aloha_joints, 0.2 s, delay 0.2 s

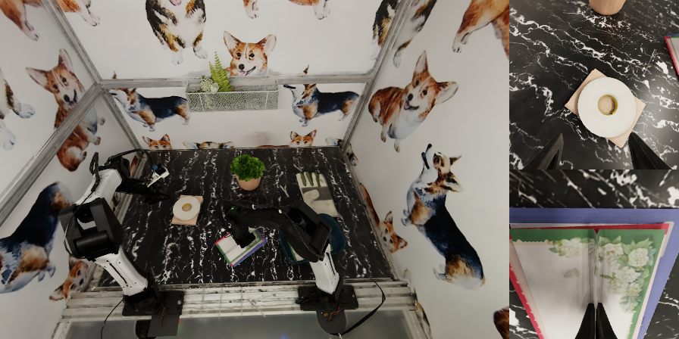R joints 54 115 79 -54 1 110, 209 -2 21, 1 0 -100, -81 -59 -1, 2. L joints 18 106 86 -65 42 74, 378 313 143, 26 -62 -74, -86 -50 10, 63. Camera -128 -49 884, 64 -1 -77, -3 -100 -1
[0.312, 1.854, 1.496, -1.126, 0.736, 1.291, 0.68, 0.944, 1.998, 1.382, -0.937, 0.018, 1.923, 0.02]

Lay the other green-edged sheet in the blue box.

[0.312, 1.854, 1.496, -1.126, 0.736, 1.291, 0.69, 0.867, 1.776, 1.433, -1.241, 0.034, 1.911, 0.00]
